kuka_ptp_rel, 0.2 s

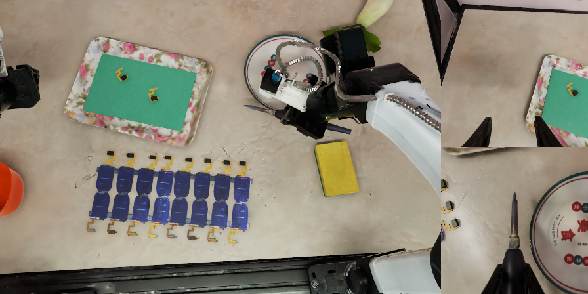R joints 7 95 61 -41 -22 -52, 330 -203 81, 20 39 -90, 88 -47 -1, 23. L joints 0 92 61 -16 1 -1, 435 300 144, 69 -1 -73, -1 -100 0, 50. Camera 92 -29 750, 27 -4 -96, -11 -99 2

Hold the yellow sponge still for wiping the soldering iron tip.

R: PTP_REL {A1 -2.59, A2 5.72, A3 5.80, A4 -0.63, A5 -3.27, A6 -3.32}
R: GRIP(0.0)
L: GRIP(50.2)
